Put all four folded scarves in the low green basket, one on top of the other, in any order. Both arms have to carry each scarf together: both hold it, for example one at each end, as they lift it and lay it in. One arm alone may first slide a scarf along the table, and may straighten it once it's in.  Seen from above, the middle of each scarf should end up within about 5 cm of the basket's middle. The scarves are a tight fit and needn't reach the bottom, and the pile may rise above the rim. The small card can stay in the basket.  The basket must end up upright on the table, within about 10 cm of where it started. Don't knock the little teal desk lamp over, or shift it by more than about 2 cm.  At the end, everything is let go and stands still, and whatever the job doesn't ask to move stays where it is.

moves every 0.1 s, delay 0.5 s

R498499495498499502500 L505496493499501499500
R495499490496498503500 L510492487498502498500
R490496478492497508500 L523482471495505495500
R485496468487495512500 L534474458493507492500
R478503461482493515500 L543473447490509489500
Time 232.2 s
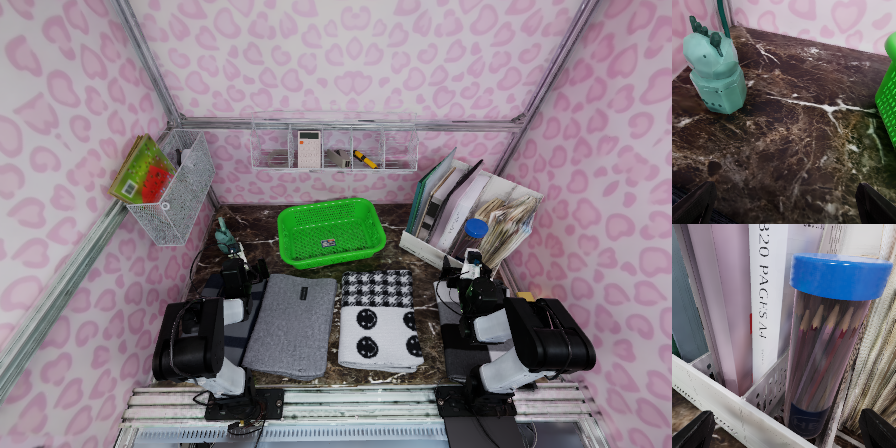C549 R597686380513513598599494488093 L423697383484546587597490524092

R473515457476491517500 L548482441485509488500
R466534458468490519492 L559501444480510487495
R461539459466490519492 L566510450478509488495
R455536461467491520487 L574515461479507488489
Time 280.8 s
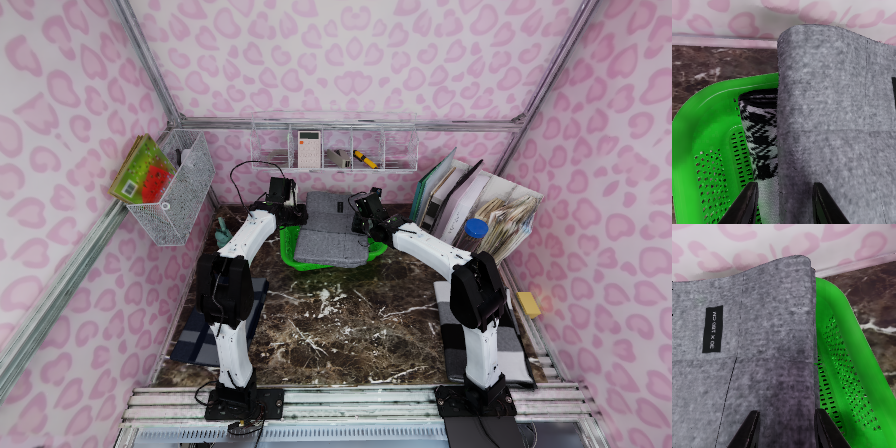C549 R519677410485567573596526497035 L468675416526575561596475489036

R523454424503500503500 L513481419
R518472412 L517497409496501501500
R515482409 L517504408496500501500
R523489420500501502500 L524510418496499500500
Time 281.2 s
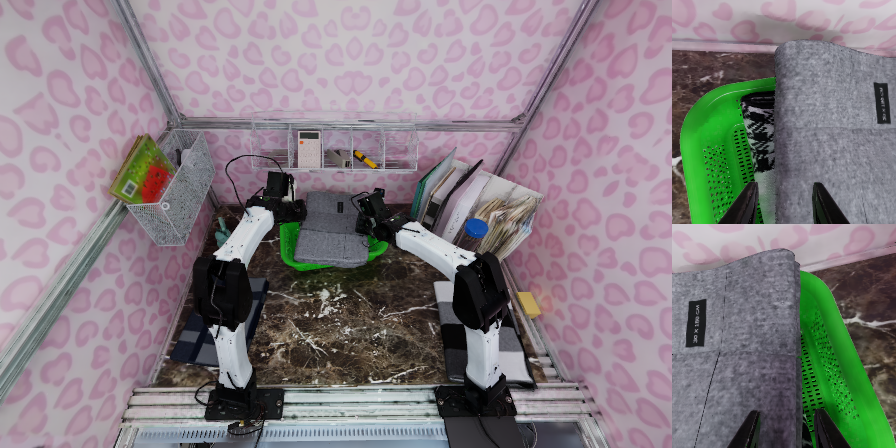C549 R523675407487570571597523495035 L467668413526575561596475490036

R534492431500503502500 L532515427497498500500
R550500451499503501500 L551525446496497499500
R559507465497502500500 L564536460495496498500
R565514475496500499500 L574541474495494497500
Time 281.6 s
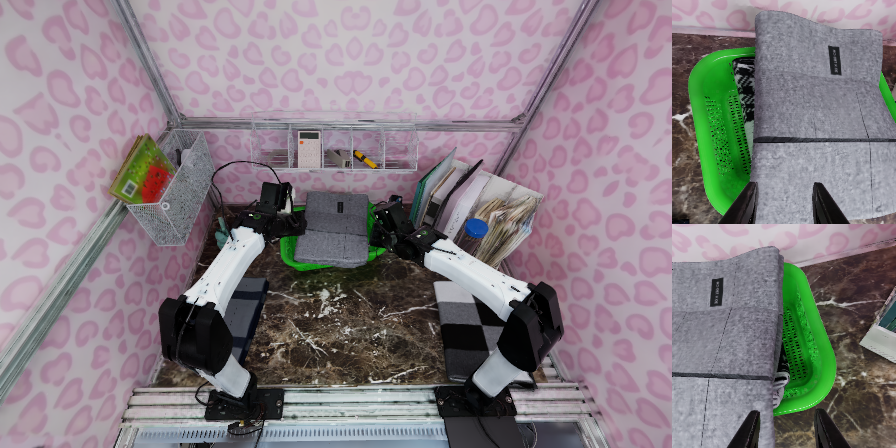C549 R530663384485568572597524498035 L471658388527573563596475488036

R565517479495497498500 L578543481497492496500
R560518478495494498506 L581542484498491495505
R556518478495491498506 L582538484499491494505
R553518478495489499500 L584532485501492492500
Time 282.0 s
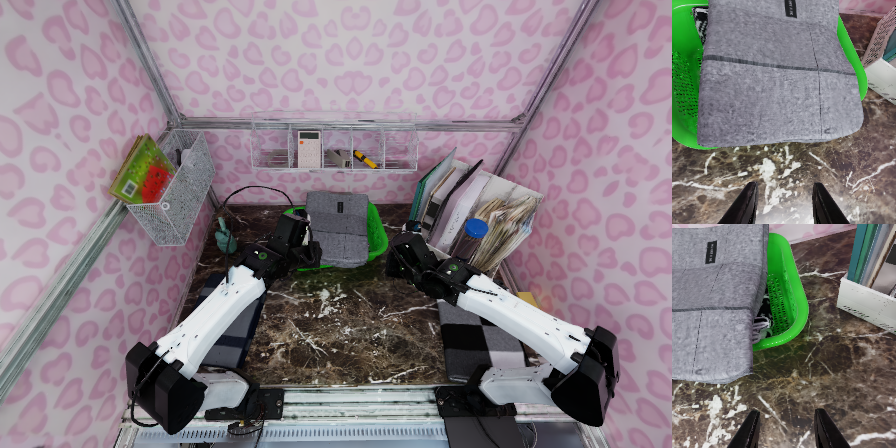C549 R543664362486568572597523497035 L489660362532573560595473483036

R551519477495487499500 L587526486502492491500
R548519477495485499500 L588525485502493491500
R545519478495484499500 L589528483501493491500
R542518479496482500505 L587531481501494492500
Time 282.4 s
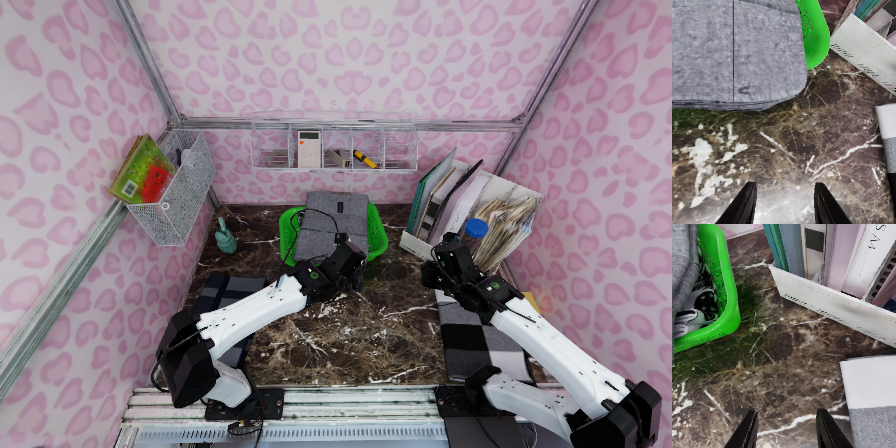C549 R569671357492572569597520490040 L516674353533577555594471485040

R539518481497482500505 L585534480500495494500
R527520484499482501500 L576537480500495495506
R515522487500482501500 L567541480500496497506
R499524491502484502500 L541547482500496500500
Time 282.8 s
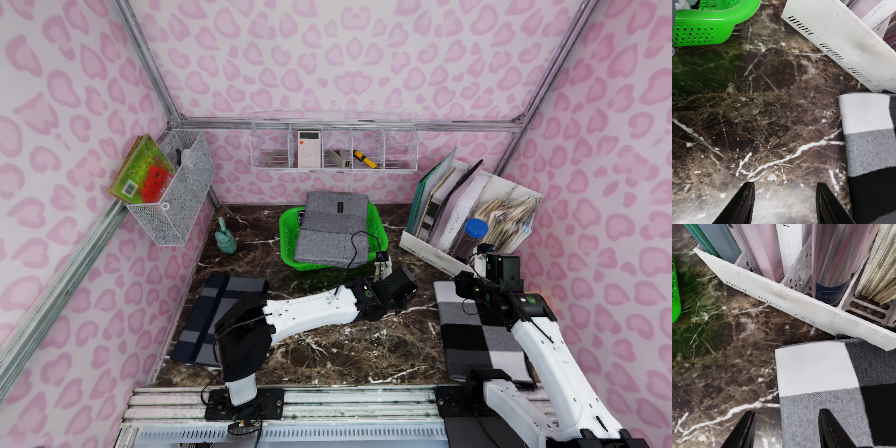C549 R590677353496576564598516486041 L542681348537574556592464487041

R493520494505487502500 L522552485500497503500
R490513499506490502500 L504547489500497504500
R492506502506493502500 L501537494501497503500
R493498505507495501500 L500526496501498502500
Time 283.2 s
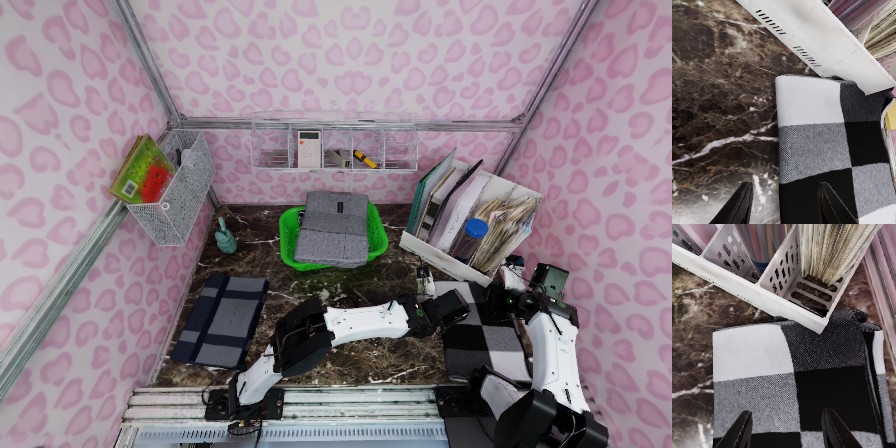C549 R610687345494582557598514490045 L575690341544569557588453489046

R494494505506496502500 L498523496501499503500
R494493504505497503500 L496525495501499505500
R494492504505497503500 L495526495501499506500
R493492503505497503500 L494527495501500506500
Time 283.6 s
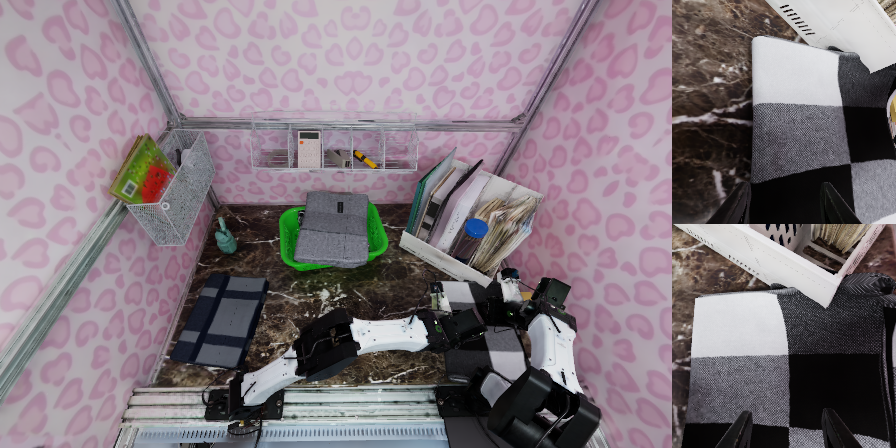C549 R610695342489583555599515497045 L581699337543570556588453491046

R493492503505497503500 L495526494501500506500
R493493503504498503500 L495524494500500506500
R495495502503499502500 L496516496500500504500
R497496501 L497507499
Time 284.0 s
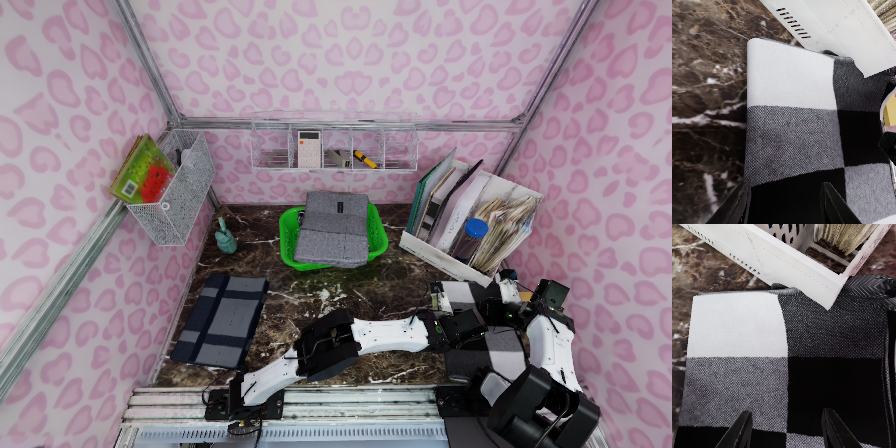C549 R610696342489582556599513499045 L582699338545569557587451492046

R498498500 L497500501
L499497502
L499497502
L500497501
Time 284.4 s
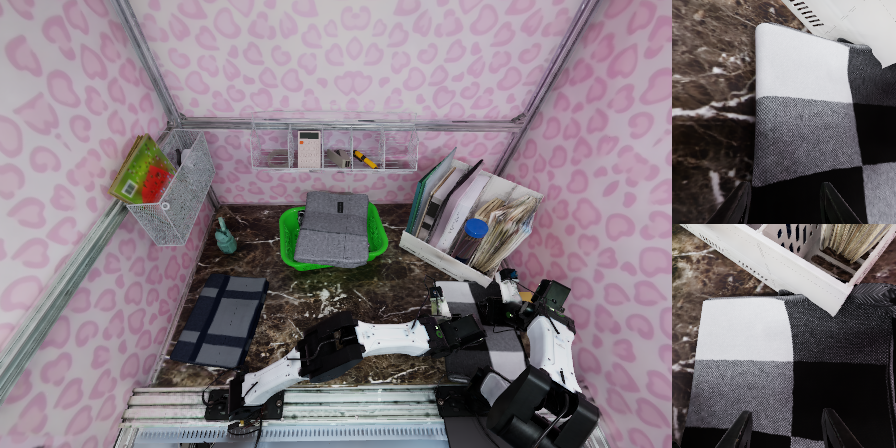C549 R609695343486580559599516502045 L582705336542571557589455491046

L500497501
L500497501
L500497501
L500496500
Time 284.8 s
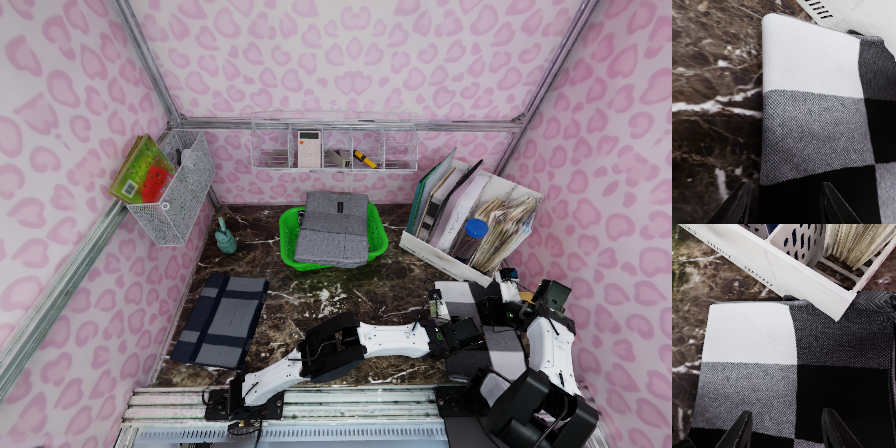C549 R608694344486579560599516502045 L581706336541571558589456491046

L500497500
L500497500
L500500501
L501504501
L501510502
L503516502500499499500
L503520502
L503523502
L501526502
L500526502
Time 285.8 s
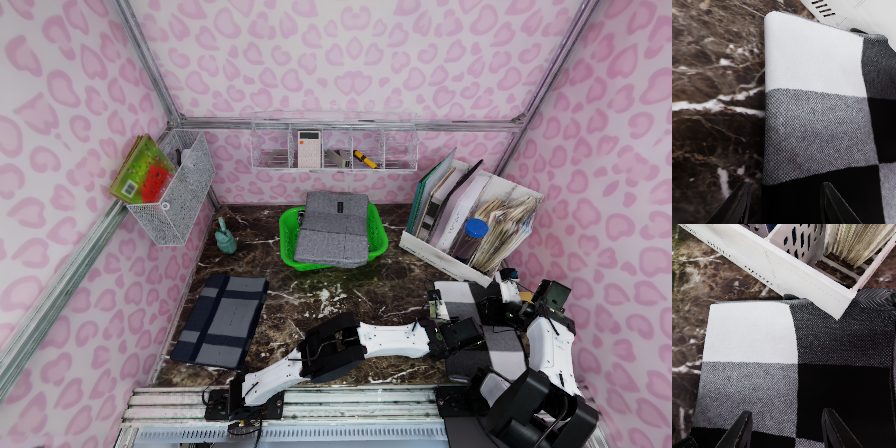C549 R608694343486579560599517502045 L581707336540571558589456491046

L500520502
L501515502
L501513502500500501460
L500513502500500501460
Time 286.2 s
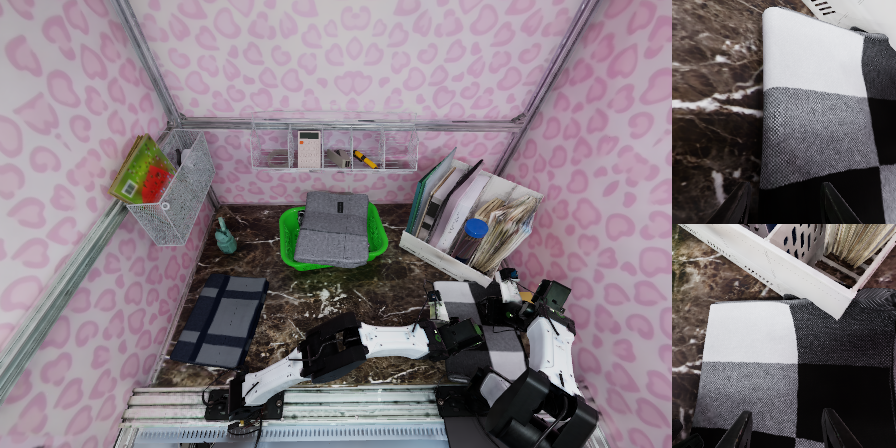C549 R608694343486579560599516502045 L581710336541570558589455492046

L500514501500500501472
L496518500499501504478
L496518500499501504478
L496518500498501504479
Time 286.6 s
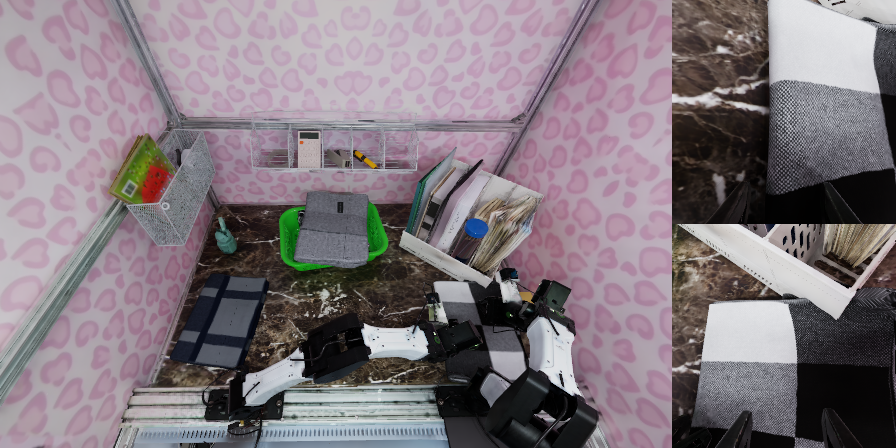C549 R608694343486579560599516502045 L581711336541570558589454492037

L496518500498501504490
R498501500500499501500 L494515500499501505490
R496503501500498503500 L492512500500500505490
R490506502501497506500 L481509499501498505490
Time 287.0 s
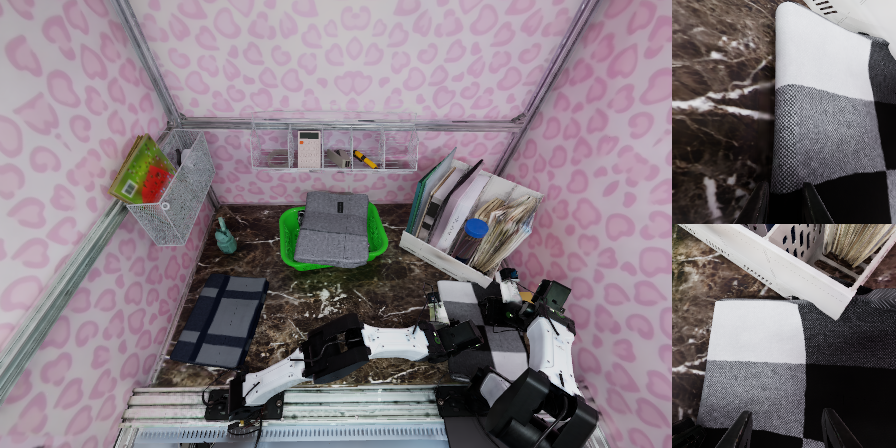C549 R608694343486579560599516502045 L583710336543568560587452492022

R485509502502496509500 L469506499502496505490
R480510504504495512500 L453505499501493505490
R479509507505494514500 L445501500501491505492
R478507509507494514500 L440501500500490504492
R477506510507494515500 L439500501500489503492
R500500500500500500500 L500500500500500500492
R500500500500500500500 L500500500500500500492
R502498500 L508500500
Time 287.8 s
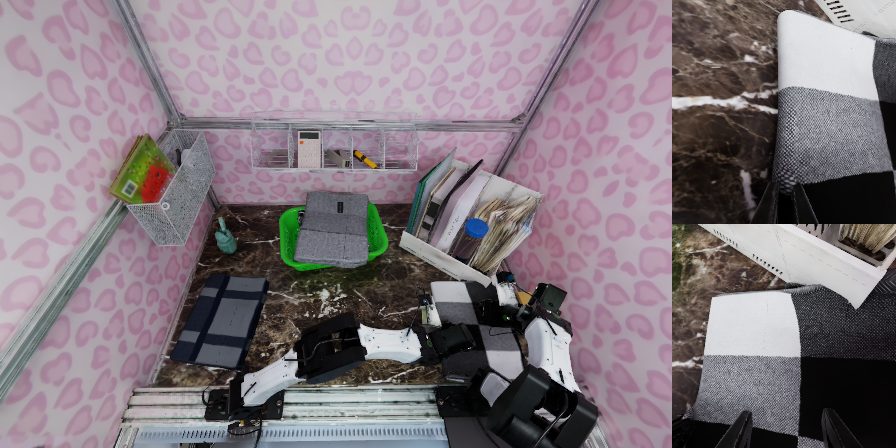C549 R605698342480578559597523503045 L575711336540567562588453495009

R500497502 L497501498
R501498502 L497501498
R501498502 L497500498
R501498502 L497500498
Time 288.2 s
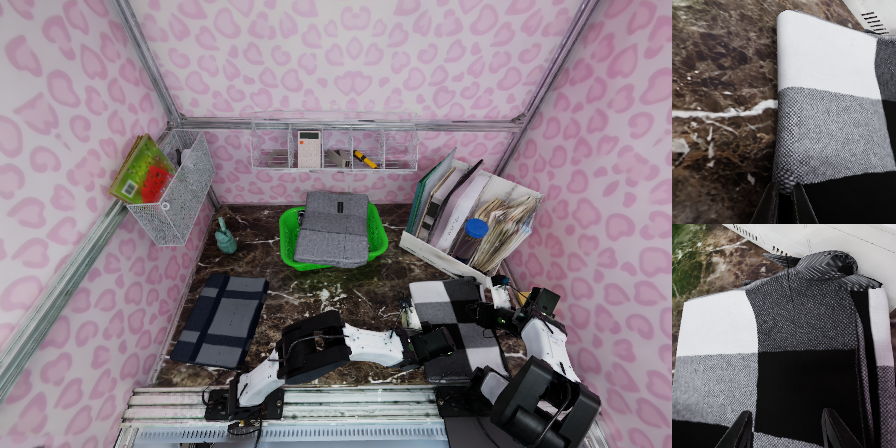C549 R601701342472576559595531505045 L564711335535567565589454500009

R501498502 L497500498
R501498502 L497500498
R501498502 L498501499
R500498502
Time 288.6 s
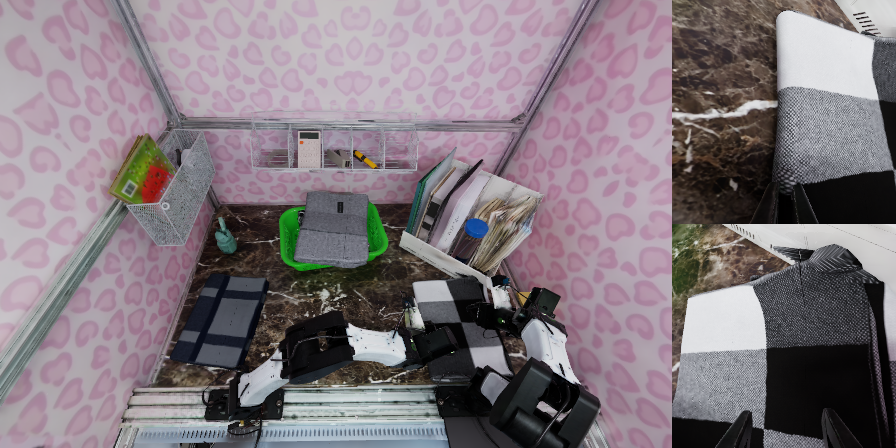C549 R601701342472576559595531505045 L564711335536567565588453500009

R500498502
R499499503501499501500 L494500499
R497499503502499502500 L489500500500499501492
R492500505503498505500 L476500500500496501492
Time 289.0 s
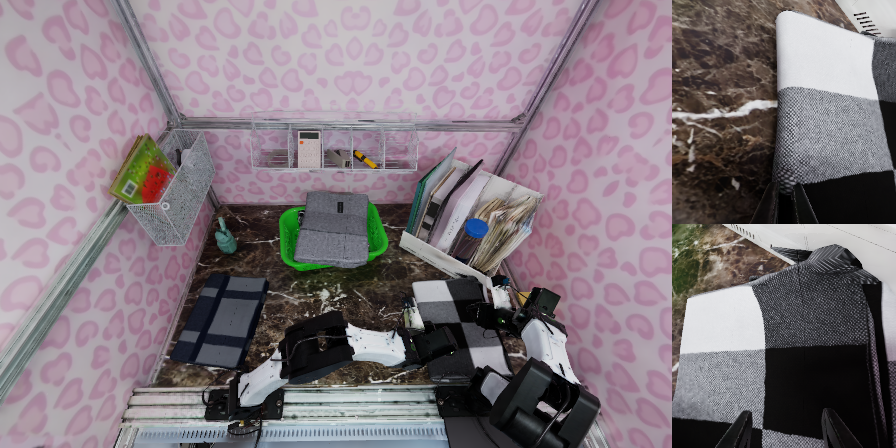C549 R601701342472576559595531505045 L564711335536567565588453500009

R487501507505496508500 L467500503500493500492
R481503509506495511500 L457500504500491500492
R477506508506494514500 L452500507500488499492
R475506507506494514500 L452499509501487499492
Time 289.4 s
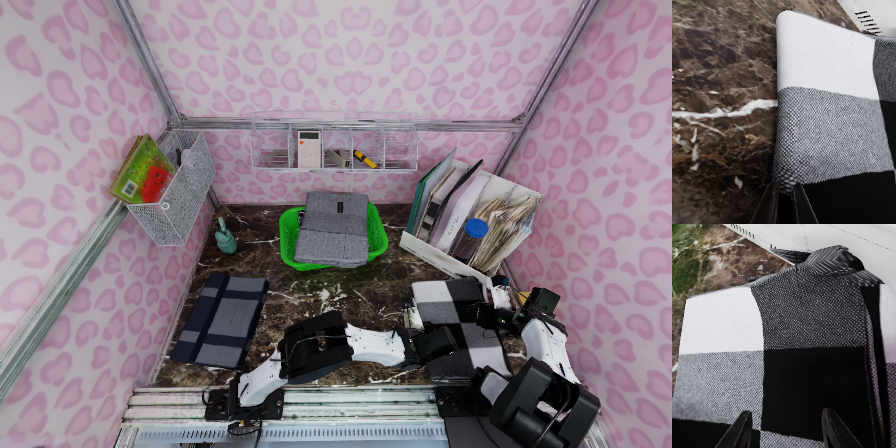C549 R601701342472576559595531505045 L562711335535568565589454500009

R476505508506494514500 L454499510502486498492
R480502507506495511500 L464499510502488498492
R484501505505496509500 L473499510502489498492
R488500502504498507500 L485498509502492498492
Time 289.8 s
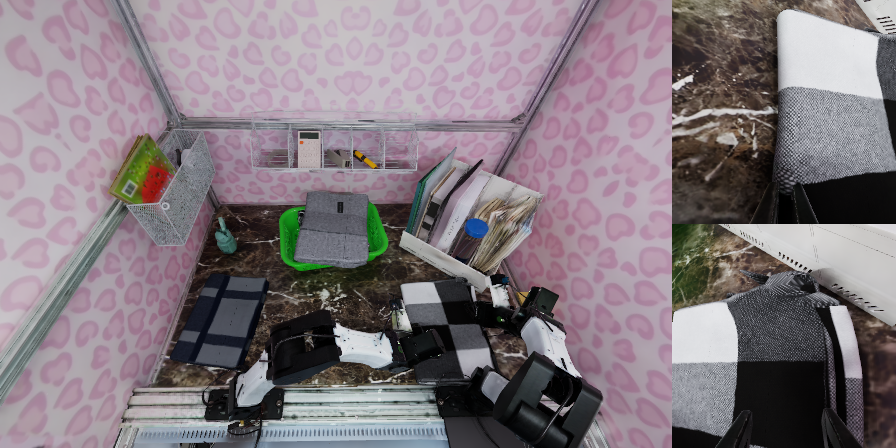C549 R599701344467572560593536509045 L552711333532569565590457502009

R490500500503498505500 L492498509502493498492
R492501499501498504500 L495498508502494498492
R492501498501498504500 L496498508502494498492
R493502498500498504500 L496498508502494498492
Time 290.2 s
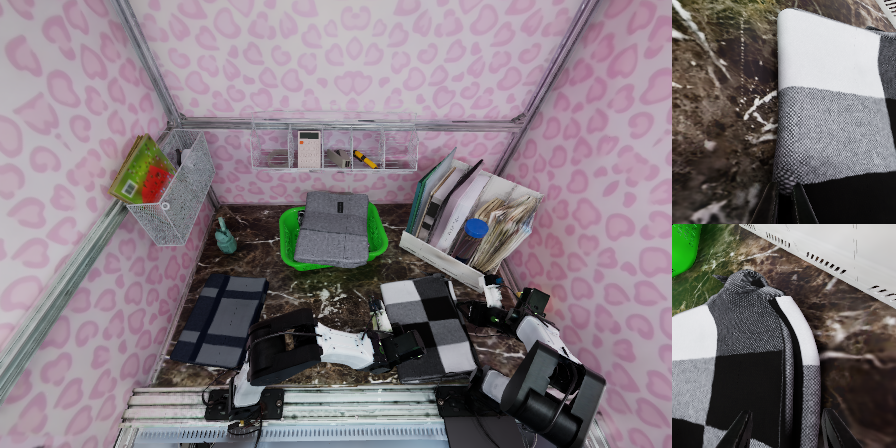C549 R594703347456565562588545515045 L538711334526570567590458510009

R493502498500499503500 L496498508502494498492
R494502498 L497498508502495498492
R495501498 L498498506502496498492
L500499504502498499492
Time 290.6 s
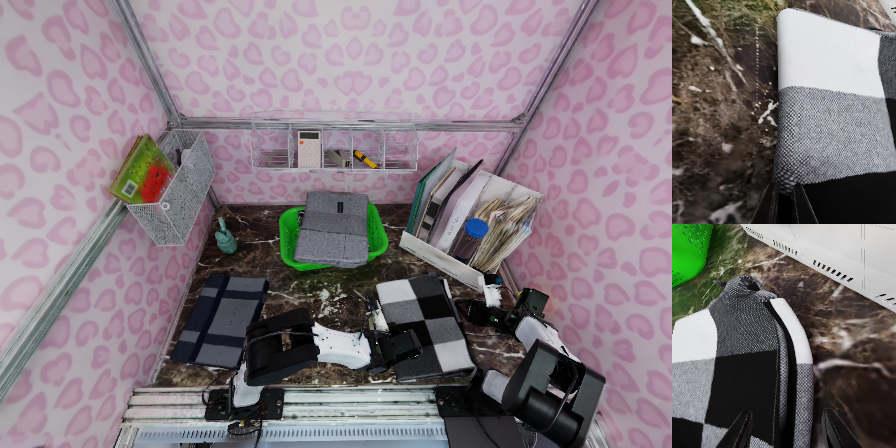C549 R593702347455563563587546516045 L536711334525570567590458511009

L502499502
L503499501
L503499501
L503499501
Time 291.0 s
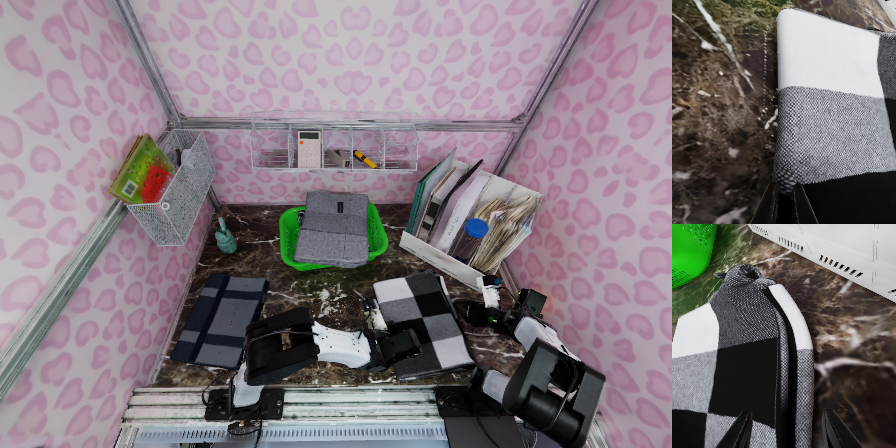C549 R591703347452562562586549517045 L535711335522569568589457514009

L503500500
L503500500
L503500500
L503500500
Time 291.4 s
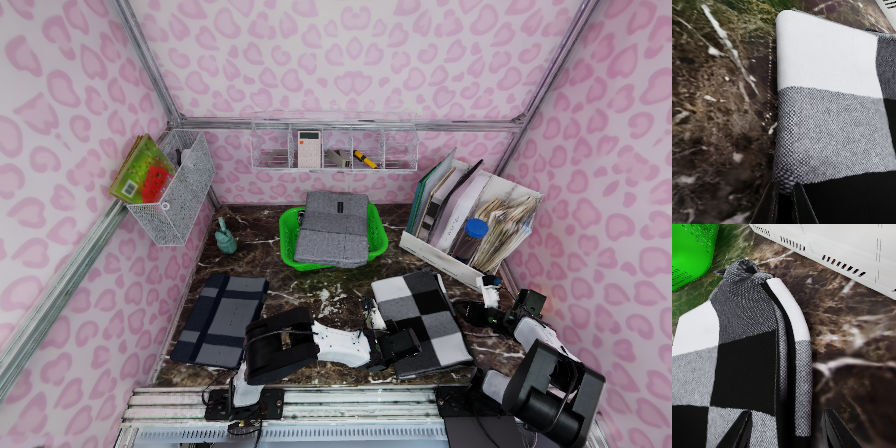C549 R591702347452562563586549517045 L534711336521569569589457515009

L503501499
L503501499
L502501499
L502500499
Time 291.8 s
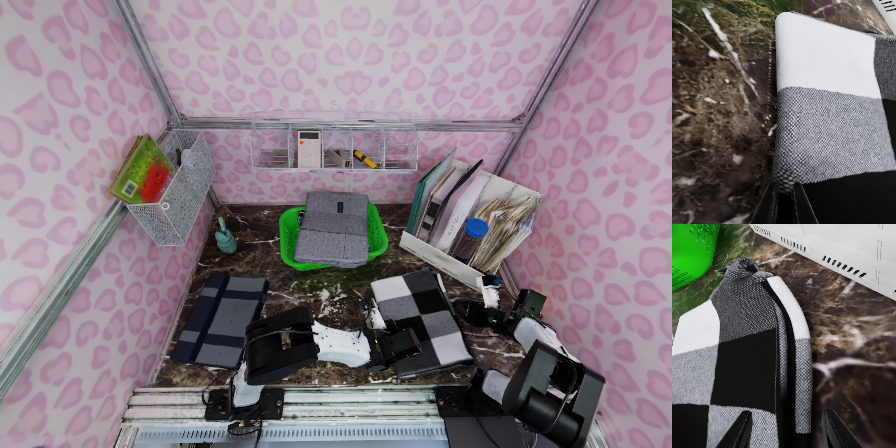C549 R591702347452562563586549517045 L534710336521568570589457515009

L502499499
R500504500 L502500499
R500507500 L502501499500501499492
R499515501 L502502499
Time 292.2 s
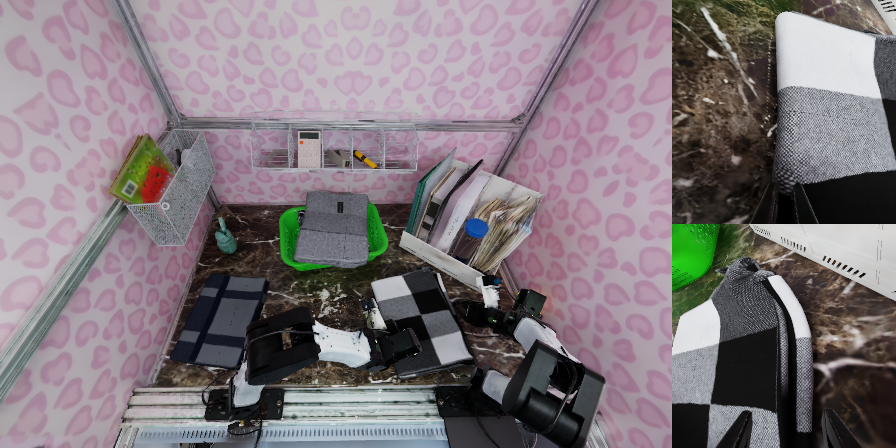C549 R591702347452562563586549517045 L535711336521568570589456515009

R498521501 L501502499
R499524502 L500504498
R501522504 L499504498
R504515506 L498505498
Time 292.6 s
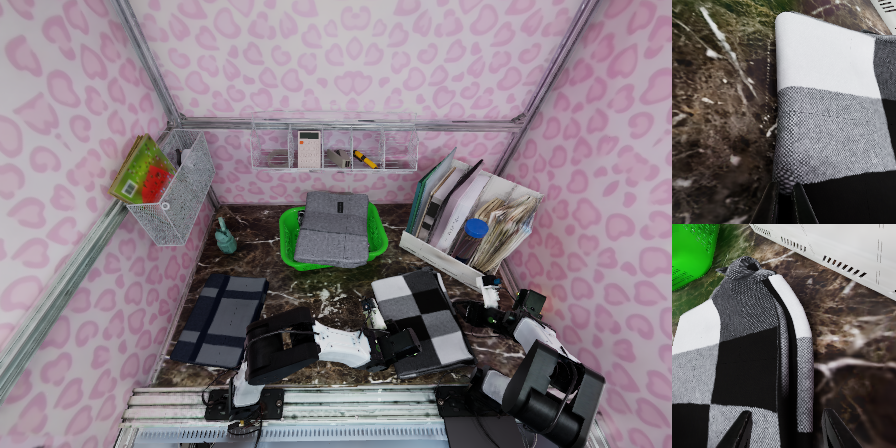C549 R591703347452562563586549517045 L535711336522568570589456515009

R505511506502501498500 L497504498
R505507505 L497504498
R504507502 L497504498
R503507499498502499460 L497503499
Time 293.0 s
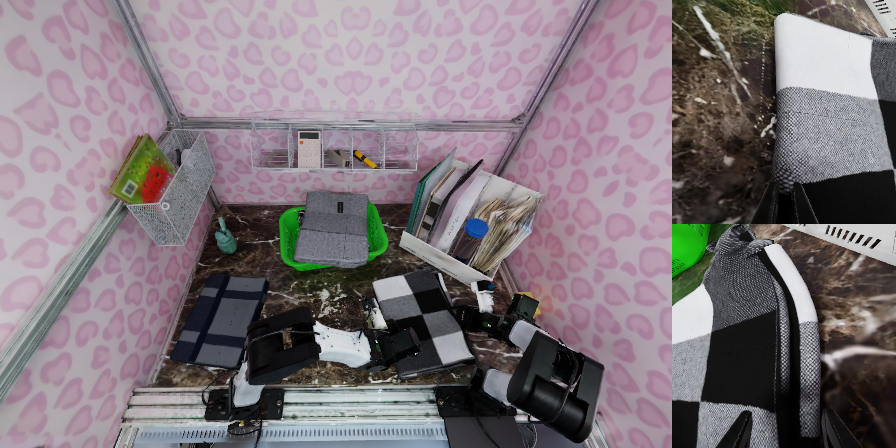C549 R589710345451562561584551517045 L536710336523567570588455515009

R502507498497502500460 L497503499
R502508497496501499471 L498503498
R501511494495500497475 L499503497
R501512493495500496476 L499503497
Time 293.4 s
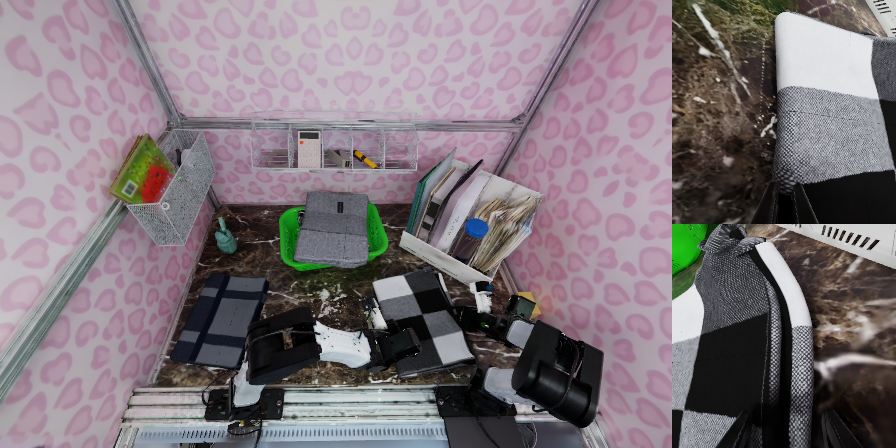C549 R590711347451560563585549519045 L536711336523567571588454515009

R501513493495500496476 L499503498
R501513493495499496477 L499503498
R501511493496499496490 L500503498
R501509493497499495490 L500503497
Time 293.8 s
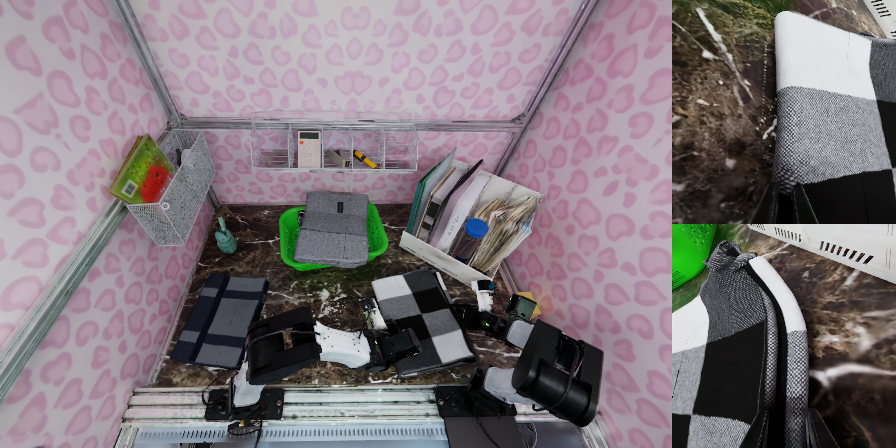C549 R590710349451557566584551518024 L535711337523566571588454515009

R499505492499499493490 L502501498498501504492
R497503492500499490490 L503500499497501507492
R495503492500499487490 L506497500497501510492
R493505491498500484479 L508496501497501513492
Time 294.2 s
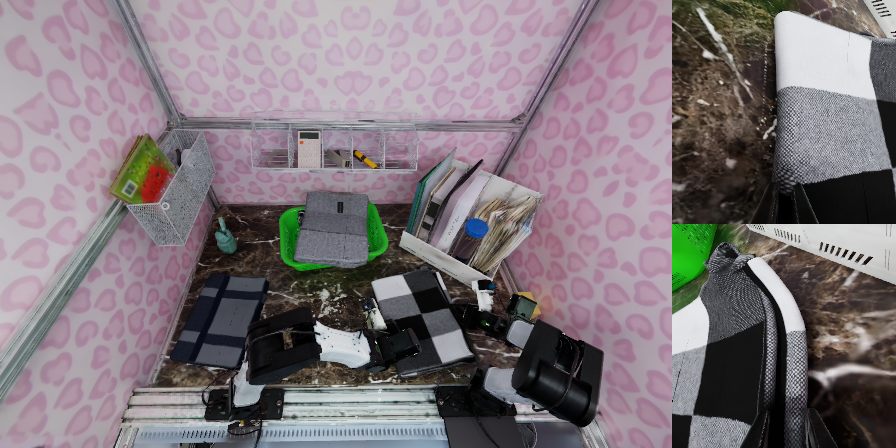C549 R590710349451557566584552518024 L535711337523566571588454515009

R493505491497500484479 L511492501497501514492
R492505490496501484480 L513488501497501513492
R493502489494501486490 L514481500498501512492
R494500488494502486490 L515474500498501510492
R496493487493502490490 L515465498499501506492
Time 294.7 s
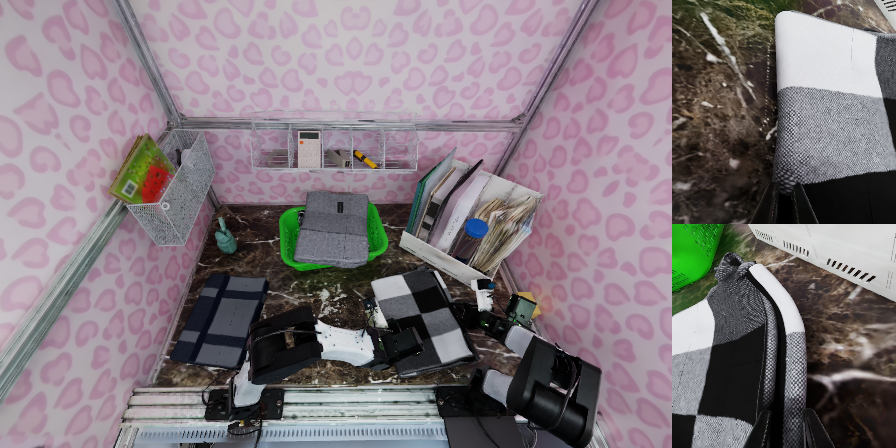C549 R589706349456557569588542521021 L535710337516570569592464516009

R499487487492502493490 L513461497500501504492
R501481486491502496490 L511458495
R502473488493501498490 L507456495
R501474490495500499490 L503463496
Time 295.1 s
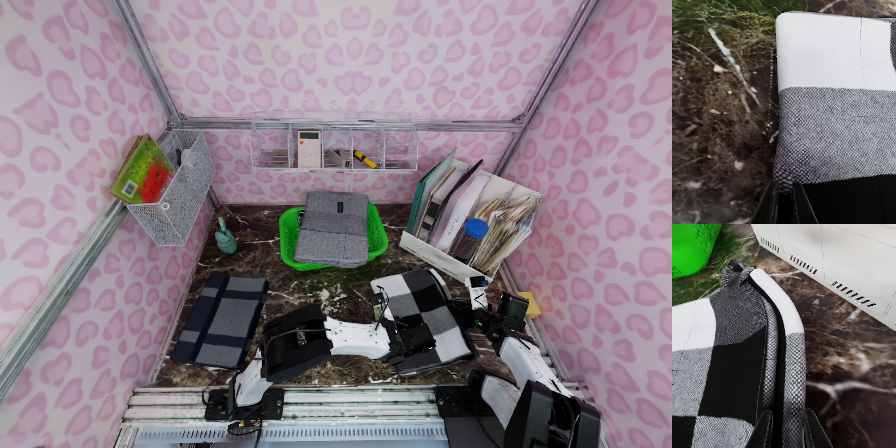C549 R587703349465560572594526523019 L535709337504574567596480517009

R502480491496500499490 L500467497503499500492
R502487494 L499473500504498499492
R503492497 L500475503505497498492
R503492500 L501477506505497496492
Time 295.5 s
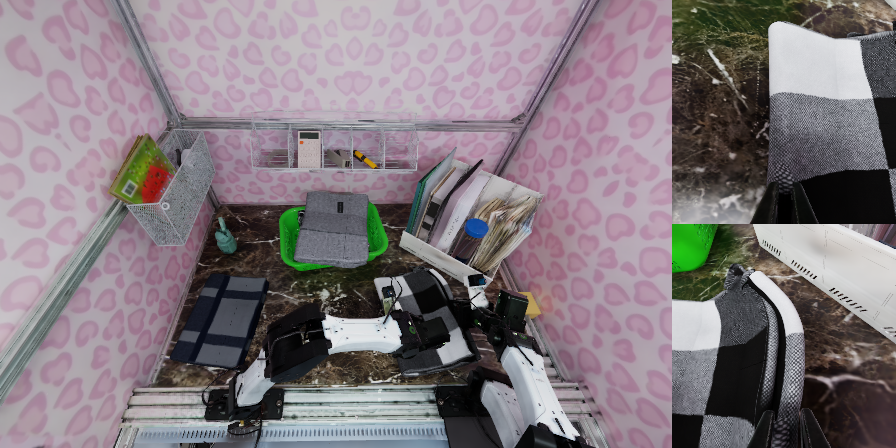C549 R586696346471565570596520521018 L539698336501577564598485516009

R504491502501500497490 L502477507506497496492
R504491503502499497490 L502477508506497495492
R504490504502499497490 L502477508507497495492
R504492504502500497490 L502478508507497496492
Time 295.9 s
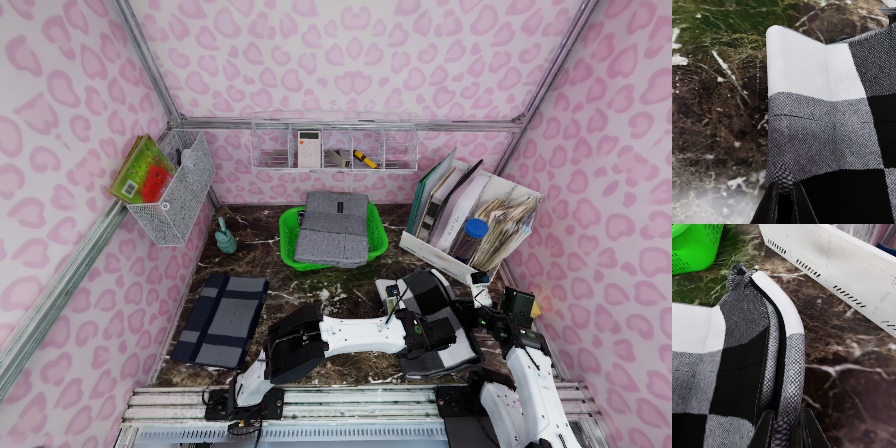C549 R585692343470567568596521521018 L539696333500578562598489514009

R503495503 L501480508506497496492
R502499501 L500483506505498497492
R502501500 L498488505504498498492
R501501500 L498494504503499499492
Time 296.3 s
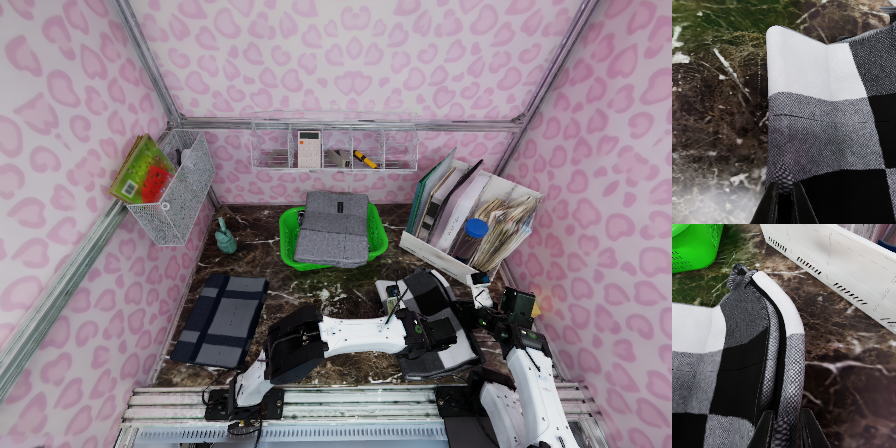C549 R586691343471567568596521521018 L540695333500579562598488515009

R501501500 L498498504
L499501503
L499501503
L499501502
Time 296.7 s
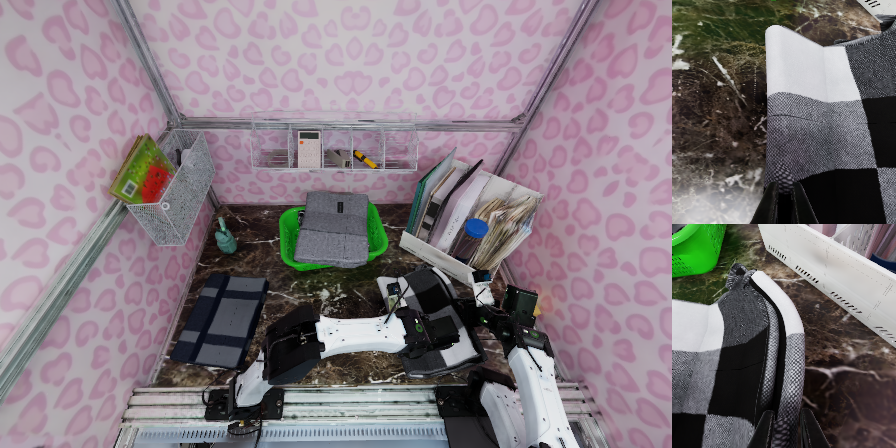C549 R586690344471567569596519521018 L540690334502576564598484515009

L499501502
L499502502
L499502502
L499502502
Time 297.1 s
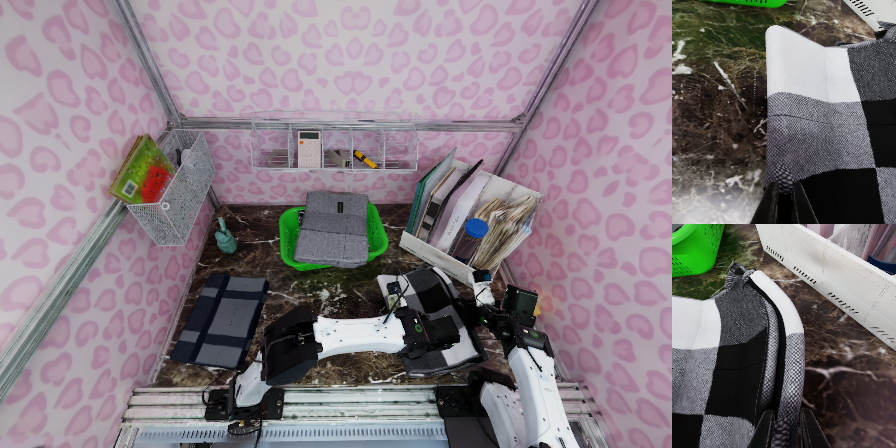C549 R586690344472567569596518521018 L540690334502576565598484515009

L499502502
L499501502
L499501502
L499501502
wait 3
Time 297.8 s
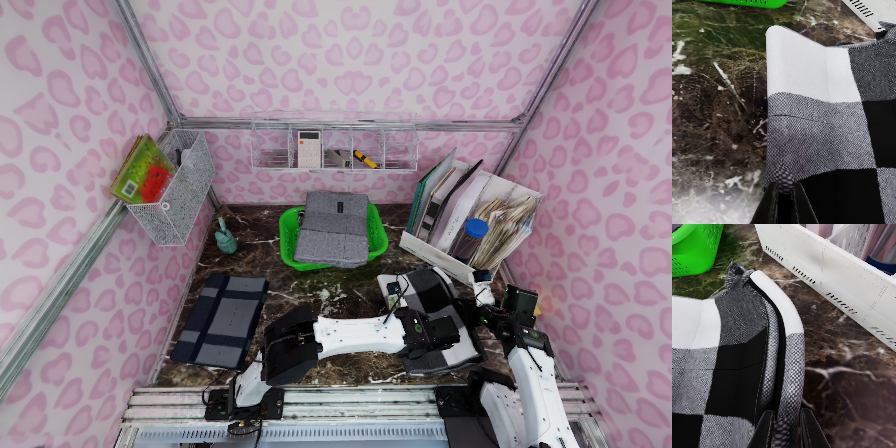C549 R586690344472567569596518521018 L540690334502576566598484515009

hold
R494494498 L494493500
R489487496 L489486498
R475471492 L473470494
R463459487 L460455491
R451451483 L445446489
R448452481496506502490 L437444489
R449459481493509502490 L430449489500500504492
R454466483491512500490 L428454490500501506492
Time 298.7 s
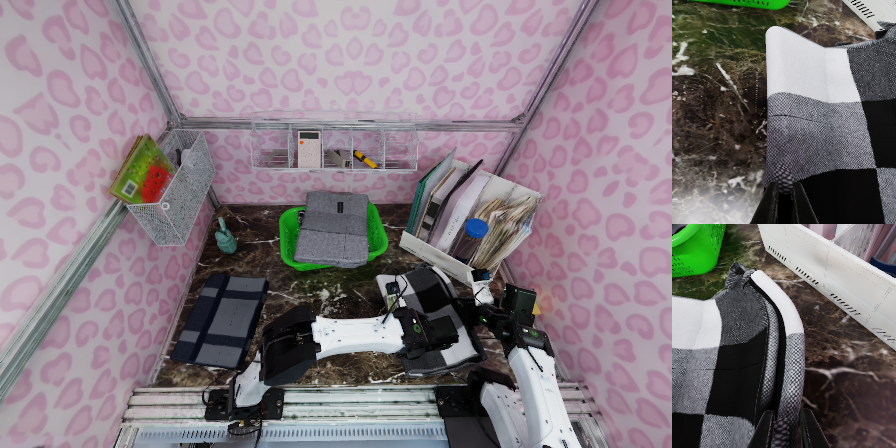C549 R583687344472567569596518522018 L538688334503575566597484515009

R463476496490514498490 L433461503499501507492
R469482509491514497490 L438467516499501508492
R476490530493511497490 L448479538499501507492
R475493544495506499490 L459490551498503507492
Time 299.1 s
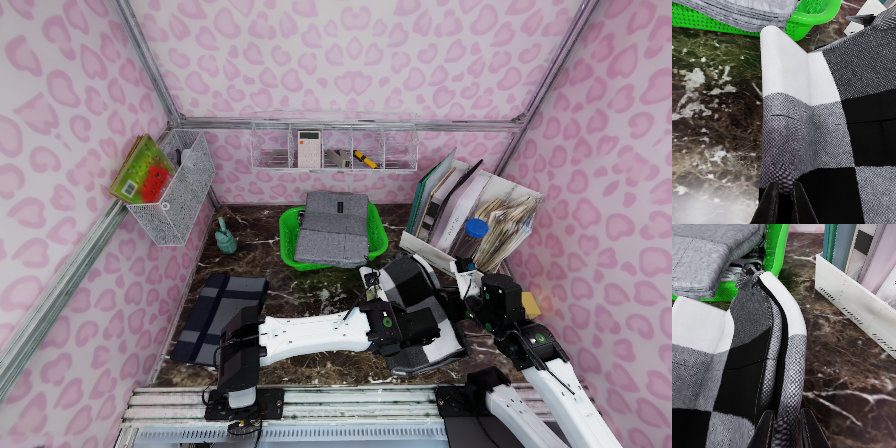C549 R561663340463559571593518533018 L521668330506575566596478516009

R472498555495501501490 L468498563498504504492
R470496561497499503490 L477500571500505500492
R468498564498497503490 L480499575501506497492
R468500566499497502490 L483497578503506494492
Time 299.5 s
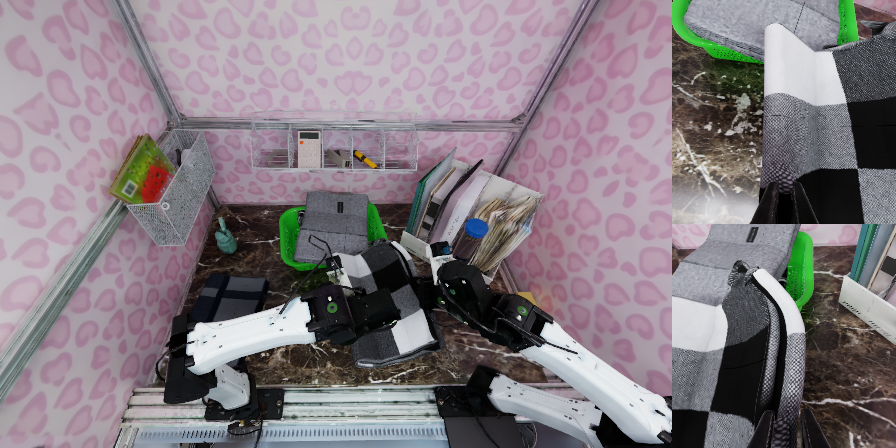C549 R546654345472564571596518522018 L500654335504574567596479518009

R470499567499497502490 L486497581503506493492
R472498568500498501490 L489496585504506493492
R474497568500499501490 L493492586505507492492
R476498566500500501490 L495488585507507490492
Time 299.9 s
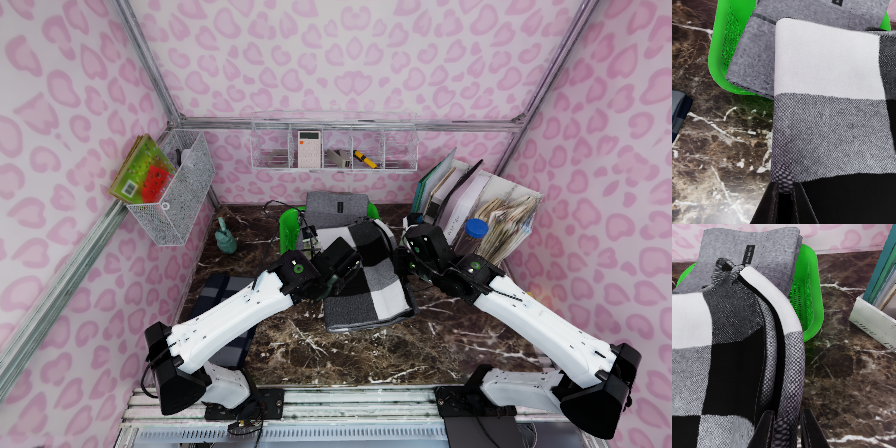C549 R534653366471566569596522518017 L485654356499577564597485520009

R482501559 L501490578507508490492
R488504553 L506494572507508491492
R495510543 L513501562506508491492
R498513537 L516505556506508491492
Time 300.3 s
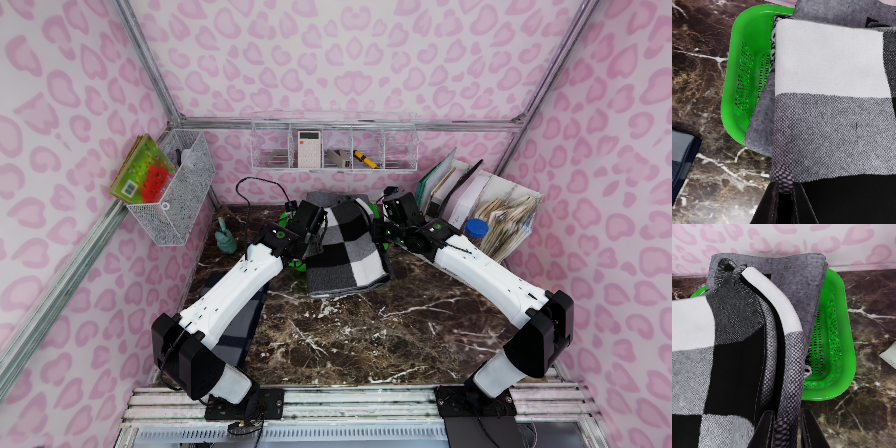C549 R523654390468566567595526520017 L473657378498579562596485522009

R501520525 L518511543506507491492
R502524517 L519515534507507492492
R503525509 L519517525507506492492
R503527507 L517521521507505492492
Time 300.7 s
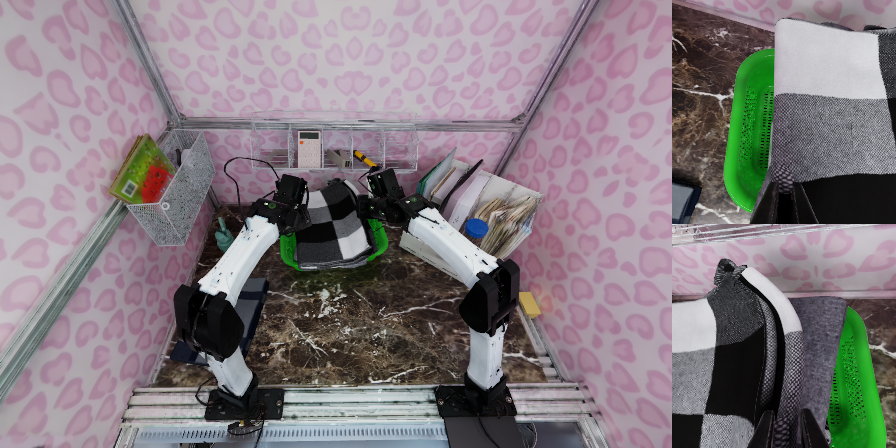C549 R516655410467566568594527520017 L466658398499578562596484522009

R504527505 L516521519506505492492
R506526503 L517518518507505492492
R507528500 L520510517507506491492
R507530498497500497490 L522505516507506491492
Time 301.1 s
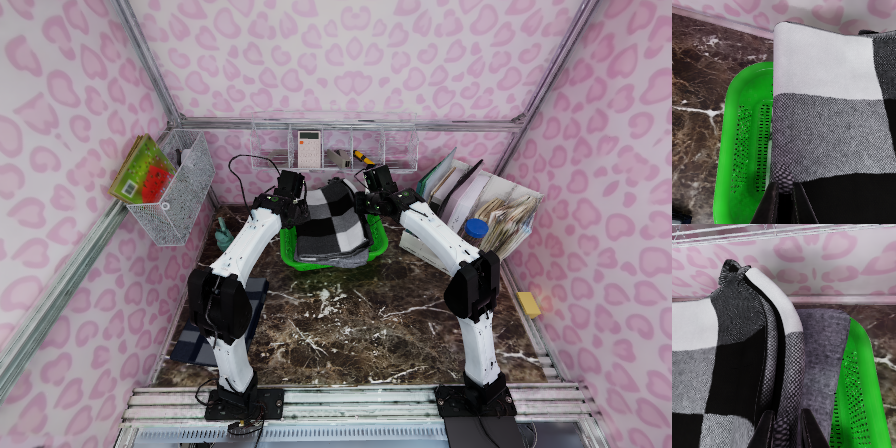C549 R516662415468568567595526519017 L466664405501579562597483520009

R507530496496500496519 L524498516508506490528
R507529495495501495519 L525497514507506490528
R506528494494501494517 L525497512505506491522
R503511500498501497500 L526498508503507491500
